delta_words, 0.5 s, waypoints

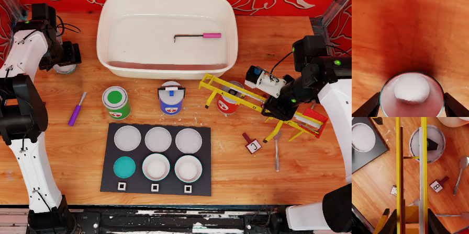R 272 687 312, -22 97 13, 54 0 84, 36. L -351 825 528, -7 97 25, 97 1 24, 81. Camera 860, 3 93 37, 100 -3 0

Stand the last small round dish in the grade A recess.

R right 0 tipaway 0 close 36 L right 14 up 58 near 60 ccw 1 close 41
